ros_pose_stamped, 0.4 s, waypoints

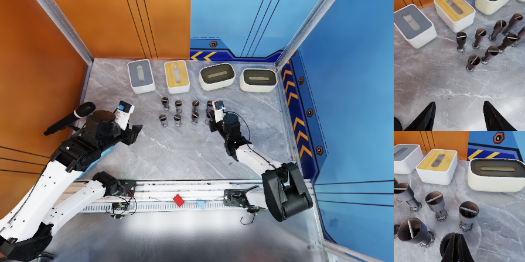R 378 -117 117, 79 42 -45, 47 -88 0, 4. L 242 206 215, 66 -24 -71, -34 -94 1, 60. Camera 15 -35 849, 34 -2 -94, 9 -99 5
right_pose: {position: {x: 0.3781, y: -0.1174, z: 0.1175}, orientation: {x: -0.825, y: -0.205, z: -0.511, w: 0.125}}
right_gripper: {position: 0.0040}
left_pose: {position: {x: 0.2423, y: 0.2061, z: 0.2154}, orientation: {x: 0.910, y: -0.157, z: 0.376, w: 0.069}}
left_gripper: {position: 0.0596}

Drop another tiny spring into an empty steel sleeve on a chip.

right_pose: {position: {x: 0.3767, y: -0.1193, z: 0.1047}, orientation: {x: -0.824, y: -0.206, z: -0.512, w: 0.124}}
right_gripper: {position: 0.0000}
left_pose: {position: {x: 0.2422, y: 0.2062, z: 0.2154}, orientation: {x: 0.911, y: -0.157, z: 0.376, w: 0.068}}
left_gripper: {position: 0.0603}
